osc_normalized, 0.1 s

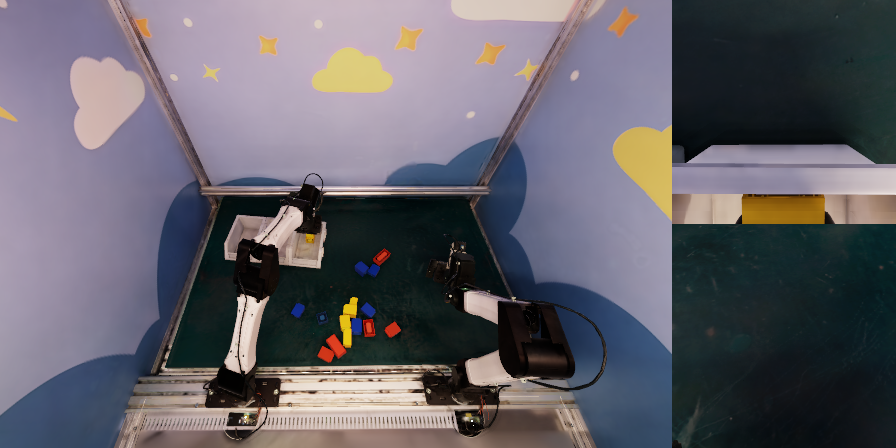R 369 -350 63, 76 -20 -62, -27 -96 -2, 97. L 535 142 72, 39 -5 -92, -11 -99 0, 31. Camera -113 48 908, 63 -1 -78, -1 -100 0

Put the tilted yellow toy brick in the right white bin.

[0.000, 0.000, 0.000, 0.000, 0.000, 0.000, -0.99, -0.007, 0.001, 0.021, 0.000, 0.000, 0.000, 0.05]
